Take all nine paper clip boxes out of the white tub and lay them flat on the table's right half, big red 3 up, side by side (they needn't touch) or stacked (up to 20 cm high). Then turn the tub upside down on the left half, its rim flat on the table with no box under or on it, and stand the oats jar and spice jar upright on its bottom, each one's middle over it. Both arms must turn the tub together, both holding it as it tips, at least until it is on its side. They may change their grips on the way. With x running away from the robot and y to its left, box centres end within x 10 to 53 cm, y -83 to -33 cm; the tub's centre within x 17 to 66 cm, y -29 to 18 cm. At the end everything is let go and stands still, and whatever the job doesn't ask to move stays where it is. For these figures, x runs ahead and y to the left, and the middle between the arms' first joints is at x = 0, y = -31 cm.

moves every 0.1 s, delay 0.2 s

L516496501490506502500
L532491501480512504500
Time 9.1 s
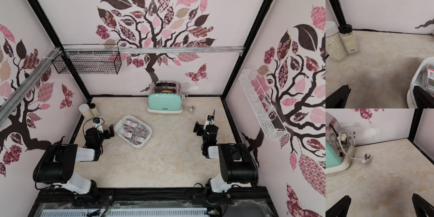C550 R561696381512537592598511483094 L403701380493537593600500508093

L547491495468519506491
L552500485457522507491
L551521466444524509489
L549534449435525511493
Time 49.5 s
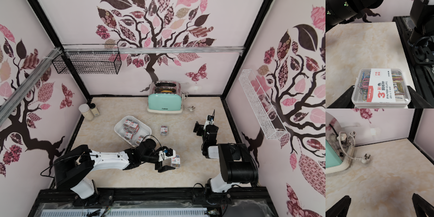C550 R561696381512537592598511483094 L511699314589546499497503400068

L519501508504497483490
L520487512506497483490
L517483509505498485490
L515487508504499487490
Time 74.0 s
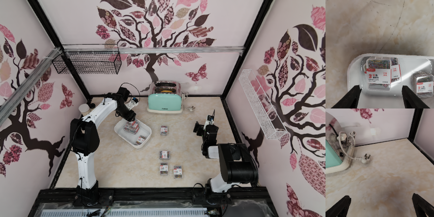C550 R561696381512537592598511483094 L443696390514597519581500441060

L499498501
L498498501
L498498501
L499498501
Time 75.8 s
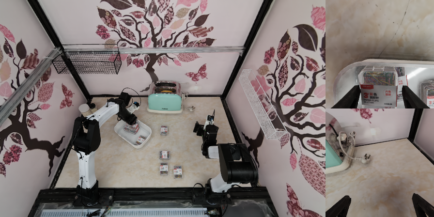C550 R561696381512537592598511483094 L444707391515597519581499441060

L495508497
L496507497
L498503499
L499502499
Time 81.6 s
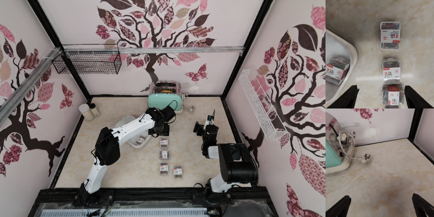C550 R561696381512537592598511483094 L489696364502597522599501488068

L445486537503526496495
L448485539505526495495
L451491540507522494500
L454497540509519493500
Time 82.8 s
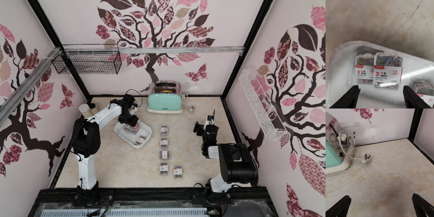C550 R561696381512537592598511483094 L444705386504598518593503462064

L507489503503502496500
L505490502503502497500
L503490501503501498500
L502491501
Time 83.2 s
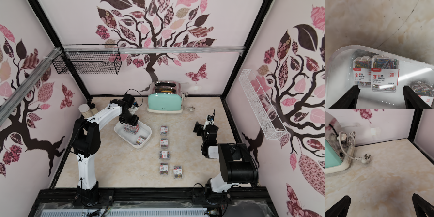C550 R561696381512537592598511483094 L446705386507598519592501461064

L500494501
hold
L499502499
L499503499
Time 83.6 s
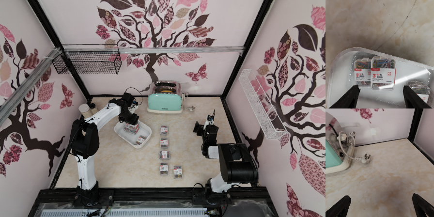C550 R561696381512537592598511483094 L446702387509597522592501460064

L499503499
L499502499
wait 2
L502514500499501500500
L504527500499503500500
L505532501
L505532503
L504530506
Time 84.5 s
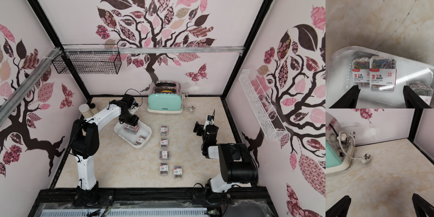C550 R561696381512537592598511483094 L446705386509597522591501459064

L503531505
L502525503
L502519502
L502513502
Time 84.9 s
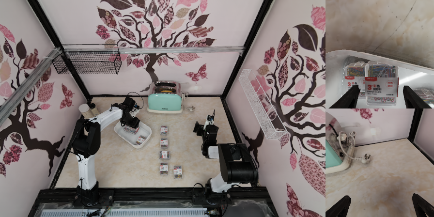C550 R561696381512537592598511483094 L447711386510597522591501458064

L502512502
L501512500
L501512500
L501511499
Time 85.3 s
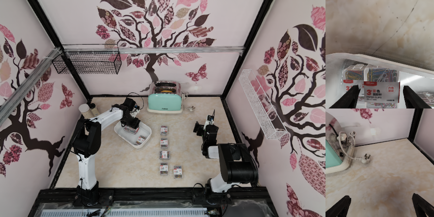C550 R561696381512537592598511483094 L447712387510597523591501458064

L501507500
hold
hold
hold
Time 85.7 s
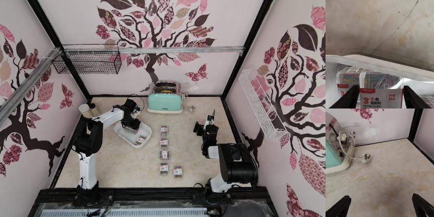C550 R561696381512537592598511483094 L447716387510597521591500458064

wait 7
L500499501501500500473
L500499501501500500473
L500499500500500500485
L500499500500500500489
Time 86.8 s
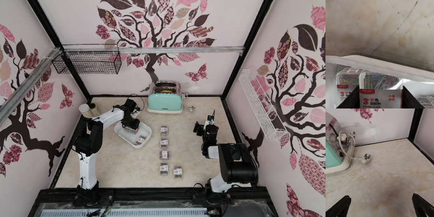C550 R561696381512537592598511483094 L447716387510597521591500457050

L500499500500500500489
L500499500500500500489
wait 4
L497484498
L495469495
L491447487500498500490
L489428479500496500490
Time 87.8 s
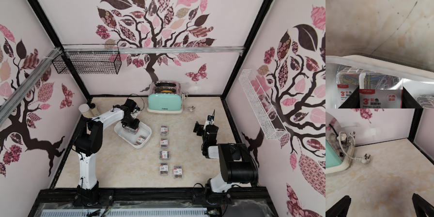C550 R561696381512537592598511483094 L447715387510597521590500457048

L505428463502489499490
L520438451504483499490
L535466436501480499490
L542490428497479500490
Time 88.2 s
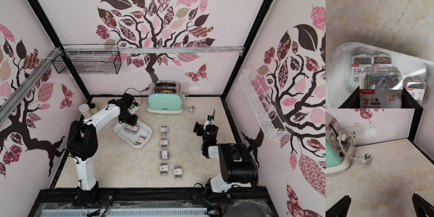C550 R561696381512537592598511483094 L448697383510597523592500461048

L538507429495477502490
L533511433495475503490
L531507436497475504490
L532501437499475503490
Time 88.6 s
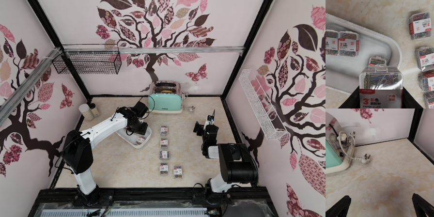C550 R561696381512537592598511483094 L467693361509597522596498470048

L533497438501475503490
L533497439501476503490
L538499444502477501490
L543506449502479500490
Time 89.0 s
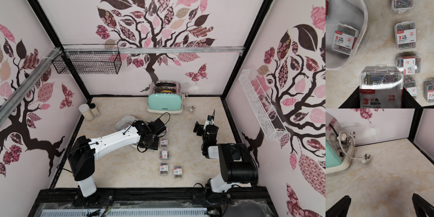C550 R561696381512537592598511483094 L483695338505598520599498484048

L536529460502484500490
L529547470502488500490
L511554485503492502490
L499553498503494503490
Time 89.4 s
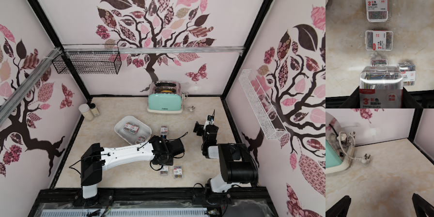C550 R561696381512537592598511483094 L501698319506598520600495493048

L490540504503495505490
L487527505503496505490
L488515505503497504490
L488509505504497504490
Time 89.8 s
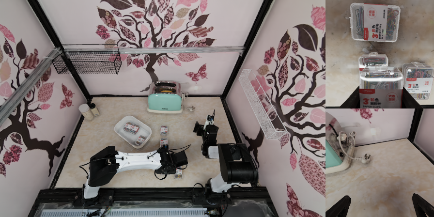C550 R561696381512537592598511483094 L503714315503598518600498497048

L488506505503497504521
L488506505503497505521
L487506505503498505515
L487506504503498505500
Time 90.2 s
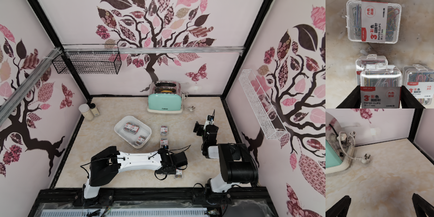C550 R561696381512537592598511483094 L503715315504598519600497497060

L488506503502498505500
L491504502501498504500
L494502501
L495501500
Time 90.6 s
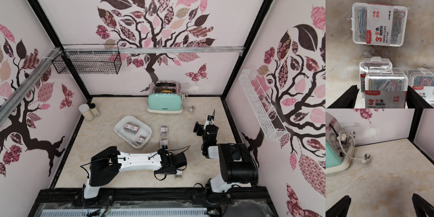C550 R561696381512537592598511483094 L501716316502598521600499498068

L496501500
L497501500
hold
hold
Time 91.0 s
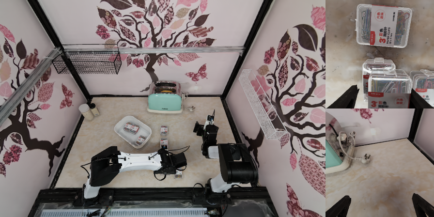C550 R561696381512537592598511483094 L501716316500598522600500499068

R509498486494501500500 L499483499
R518496472487503499500 L499465498
R527499445474503499500 L495440504500511499500
R529511424462502499500 L490419511501521497500
R527516434464502500500 L480426528503538495500
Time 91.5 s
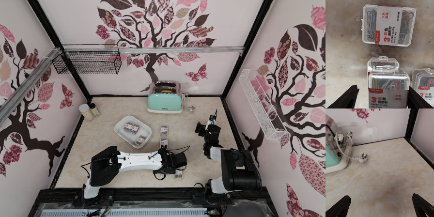C550 R565693377515540591597510479094 L499714316497598521600504499068

R521516450470501500500 L476440541504552493500
R509520468477499502500 L468465546504558496505
R500516480485497502500 L466485546503560498505
R495509489492497501500 L470495543501560498500
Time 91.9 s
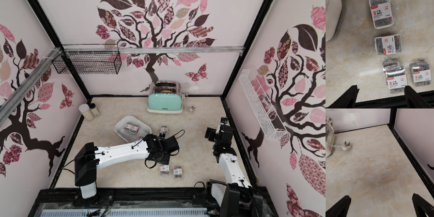C550 R576689362522558578596503471094 L490695326504597523596502471068

R496502495496497501500 L472496543501560496500
R497498498 L474491544502560493500
R498497500 L473487544503560491500
R499495501 L473484544503559490505
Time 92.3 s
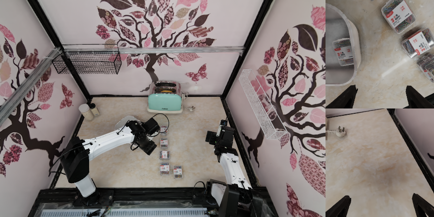C550 R576693358520567572596502472094 L472697341507599514572505431072

R500496501 L474483544503559490505
R500497501 L475485545502559491505
L472488542501558491500
L471489540500557491500
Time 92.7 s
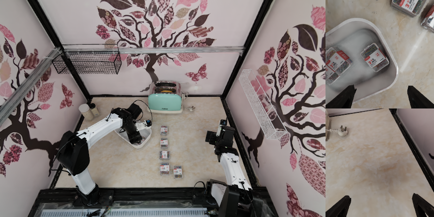C550 R575692358519567572596502473094 L455696356514599506533501406077

L469488538500556491500
L471498543500550491500
L472508546500545491500
L483521535498530492500
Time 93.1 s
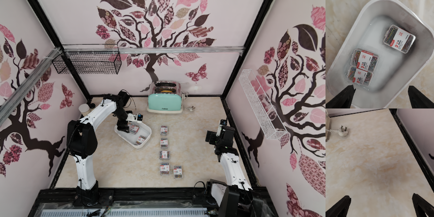C550 R575692358519567572596502473094 L440695374517598497488500401078

L493528523497516493500
L505515505498509494500
L512500503501505493500
L514490503503504493500
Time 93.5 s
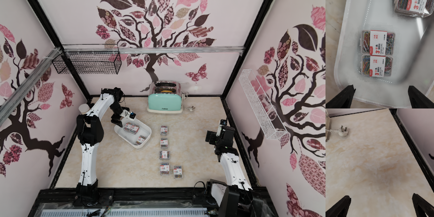C550 R575692358519567572596502473094 L429705387517598489464495407078

L514488503503503493500
L514488503503503493500
L514488503503503493500
L513490502503502494500
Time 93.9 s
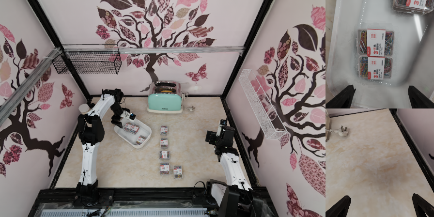C550 R575692358519567572596502473094 L429707387517598488463495407078

L510493501502501496500
L505494501501501497500
L502495501
L500495502
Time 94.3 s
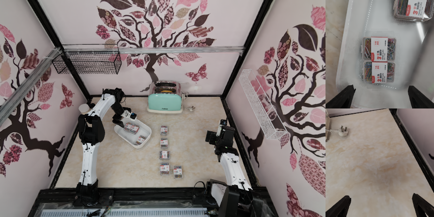C550 R575692358519567572596502473094 L432705387521597488460498408078

L499497500
L498498500
L498498500
L499498500
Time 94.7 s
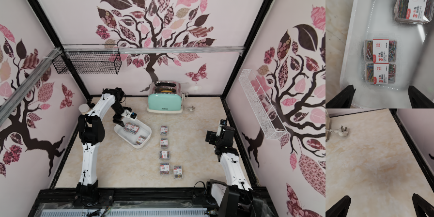C550 R575692358519567572596502473094 L433705388523597489460499408078

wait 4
L501511500503500500500
L502523500505500499500
L503531500505500499500
L504532508507500498500
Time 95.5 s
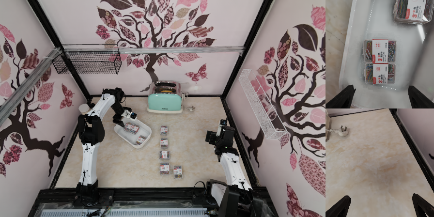C550 R575692358519567572596502473094 L433706387522597488460498408078

L505528512507500498500
L505524511506500498500
L505521509505500499500
L505522506504500499500
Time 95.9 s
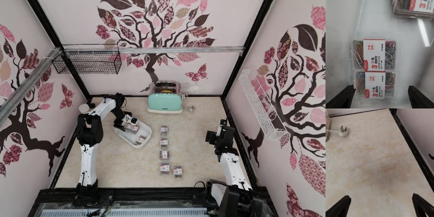C550 R575692358519567572596502473094 L432715386523597490460500408078

L504518504
L503513503
L502509504
L501509503
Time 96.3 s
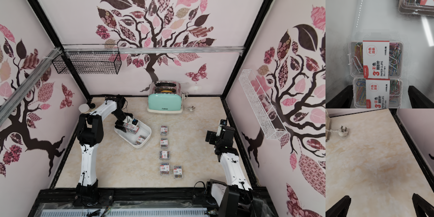C550 R575692358519567572596502473094 L433718386523597493459503409078

L501508502
L501508502
L501507502
L500505501
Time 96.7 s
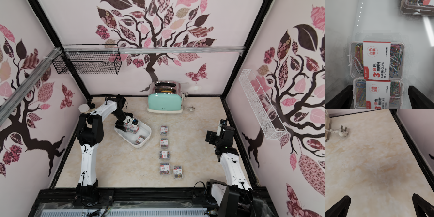C550 R575692358519567572596502473094 L433719387524597494459504409078

L499504500
L499504499
L499503499
L499502499
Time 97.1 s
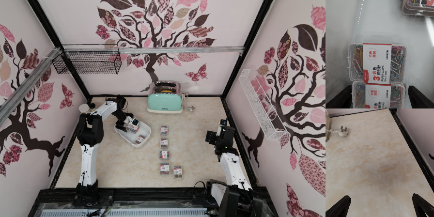C550 R575692358519567572596502473094 L434720388524597495459506409078

L499502499
L499502499
L500502499
L500502499
L499502499
L499502499
L499502499
L500502499
L499502499
L499502499499500500478
L499501499499500500478
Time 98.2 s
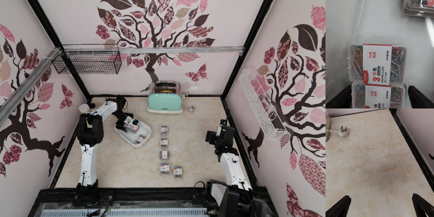C550 R575692358519567572596502473094 L434720388524597495459506409078

L500501499499500500487
L500501499499500500488
L500501499499500500488
L500501499499500500488
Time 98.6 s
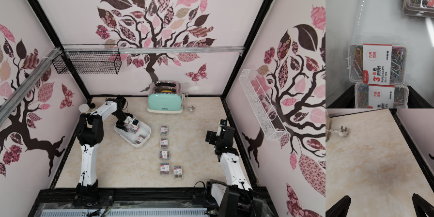C550 R575692358519567572596502473094 L434720388524597495459505409069

hold
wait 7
L500484499
L500468499501500500490
L500442496502499499490
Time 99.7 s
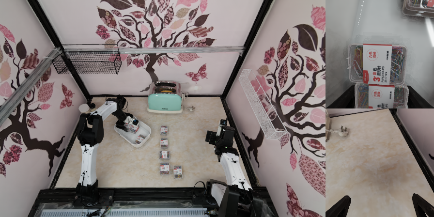C550 R575692358519567572596502473094 L434720388524597494459505409068

L500421495503498499490
L517410495507493497490
L535405495511488495490
L560428487510485493490
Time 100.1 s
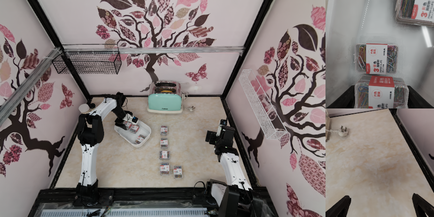C550 R575692358519567572596502473094 L434711387524597492461502408068

L581453484508484491490
L588478479504483491490
L587492479502481491490
L584490482503480490490
